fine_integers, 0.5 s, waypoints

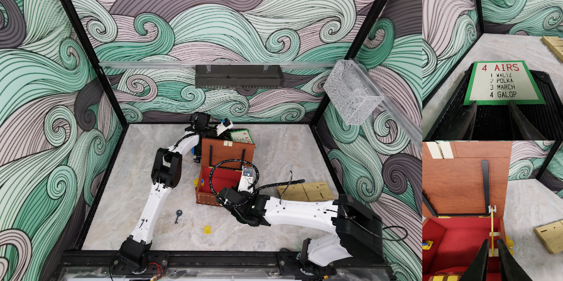R 263 -86 144, 89 -13 -44, -15 -99 -1, 17. L 563 -52 77, 19 -88 -43, -98 -20 -2, 52. Camera -139 40 871, 65 1 -76, 0 -100 0
26305,-8641,14370,26019,-1993,16164,1749,56322,-5163,7708,17092,-14103,10934,5184

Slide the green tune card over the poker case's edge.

26323,-8627,14398,26015,-2006,16177,1816,55893,-5435,7626,17091,-14114,10680,5240
